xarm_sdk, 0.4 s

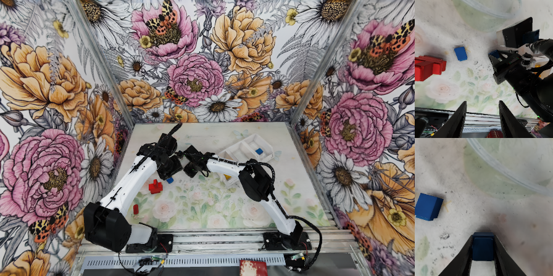R 358 155 25, 29 43 -85, 82 -57 -1, 31. L 264 198 169, 23 -19 -96, 45 -85 27, 50. Camera -136 54 887, 65 -1 -76, -2 -100 0
right.set_servo_cartesian([357.8, 154.8, 24.6, -179.3, -31.5, 54.7])
right.set_gripper_position(283)
left.set_servo_cartesian([264.3, 198.2, 169.4, 164.1, -6.2, 29.4])
left.set_gripper_position(454)

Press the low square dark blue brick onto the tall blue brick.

right.set_servo_cartesian([347.4, 83.4, 168.0, -176.4, -33.5, 33.0])
right.set_gripper_position(182)
left.set_servo_cartesian([274.9, 211.4, 151.0, 167.4, -3.4, 30.7])
left.set_gripper_position(456)
